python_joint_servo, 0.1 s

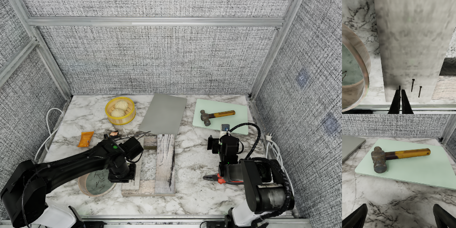R joints 3 89 22 42 5 2, 386 -307 74, 90 -7 -42, -6 -100 5, 92. L joints -44 87 58 -59 1 -45, 181 126 68, 0 -1 -100, 1 -100 1, 0. Camera -131 -64 872, 64 0 -77, 0 -100 0
right.servo_j([0.047, 1.558, 0.385, 0.735, 0.090, 0.027])
right.gripper.move(0.092)
left.servo_j([-0.767, 1.519, 1.009, -1.032, 0.018, -0.783])
left.gripper.move(0.000)

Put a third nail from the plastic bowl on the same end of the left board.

left.servo_j([-0.766, 1.570, 1.030, -1.037, 0.011, -0.783])
